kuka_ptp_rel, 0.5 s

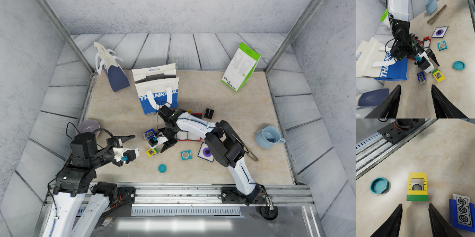R joints 47 131 95 -49 -45 -82, 223 98 33, -46 54 -71, 77 64 -1, 49. L joints -7 36 40 -46 38 71, 186 181 212, 52 -68 -52, -80 -17 -58, 56. Camera 0 0 850, 43 0 -90, 0 -100 0

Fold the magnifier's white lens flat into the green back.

R: PTP_REL {A1 1.33, A2 0.74, A3 -1.02, A4 3.04, A5 0.16, A6 1.84}
R: GRIP(50.0)
L: GRIP(56.2)
